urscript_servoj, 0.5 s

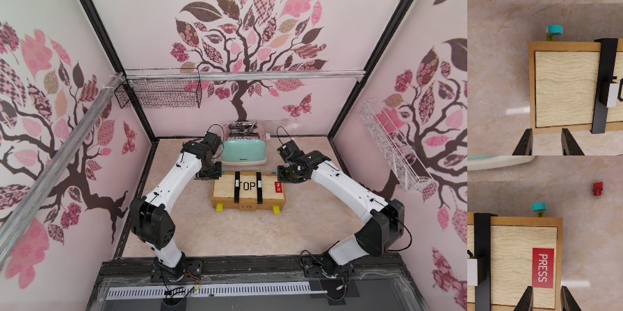R joints 30 88 81 -62 8 31, 316 -154 186, 38 5 -92, -4 -100 -7, 25. L joints -24 97 94 -73 1 -22, 323 155 197, 22 -12 -97, -5 -99 11, 25. Camera -128 71 888, 64 -1 -77, -2 -100 -1
servoj([0.5201, 1.5443, 1.4157, -1.0780, 0.1448, 0.5367]) # right
rq_move(185) # right
servoj([-0.4182, 1.6898, 1.6480, -1.2816, 0.0203, -0.3914]) # left
rq_move(186) # left

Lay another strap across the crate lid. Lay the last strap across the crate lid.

rq_move(188) # right
servoj([-0.4196, 1.7005, 1.6573, -1.2882, 0.0268, -0.3949]) # left
rq_move(188) # left
